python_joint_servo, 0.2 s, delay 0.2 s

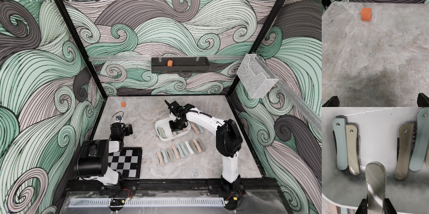R joints 37 115 95 -59 -8 22, 325 -27 93, 6 22 -97, 28 -94 -19, 20. L joints 4 89 24 34 -3 -3, 379 332 63, 85 9 -52, 11 -99 1, 93. Camera -125 58 876, 64 0 -76, -1 -100 -1
right.servo_j([0.648, 2.014, 1.651, -1.030, -0.136, 0.387])
right.gripper.move(0.020)
left.servo_j([0.065, 1.559, 0.419, 0.588, -0.047, -0.047])
left.gripper.move(0.093)

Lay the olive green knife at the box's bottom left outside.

right.servo_j([0.643, 1.950, 1.665, -0.996, -0.142, 0.378])
right.gripper.move(0.000)
